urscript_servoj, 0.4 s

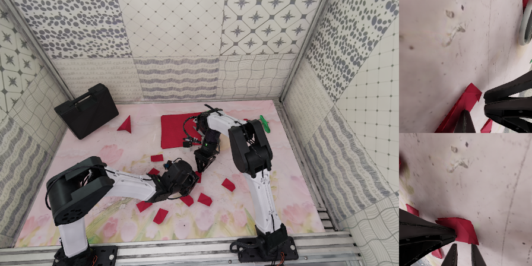R joints 23 131 101 -80 -26 -32, 300 -97 27, -47 30 -83, 62 -56 -55, 15. L joints -57 111 51 17 -8 -95, 269 -76 14, 49 -55 -68, 45 -50 74, 0. Camera -106 -68 794, 62 -3 -79, -5 -100 0
servoj([0.4080, 2.2908, 1.7653, -1.3935, -0.4554, -0.5583]) # right
rq_move(214) # right
servoj([-1.0033, 1.9447, 0.8957, 0.3046, -0.1419, -1.6629]) # left
rq_move(255) # left

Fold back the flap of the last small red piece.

servoj([0.3950, 2.2239, 1.7192, -1.3797, -0.5223, -0.5424]) # right
rq_move(212) # right
servoj([-1.0000, 1.9019, 0.9184, 0.2014, -0.1362, -1.6651]) # left
